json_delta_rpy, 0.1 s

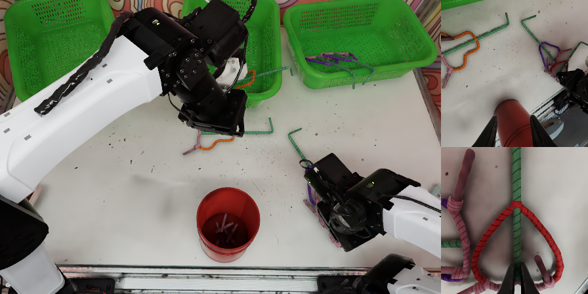R 135 -260 18, 8 -19 -98, -90 -43 1, 7. L 269 -21 202, 3 -41 -91, -39 -84 37, 34. Camera -16 15 690, 45 -3 -89, -1 -100 3

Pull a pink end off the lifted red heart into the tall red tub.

{"right": {"position": {"x": 1.2, "y": 0.6, "z": 7.8}, "grip": 0.06}, "left": {"grip": 0.38}}
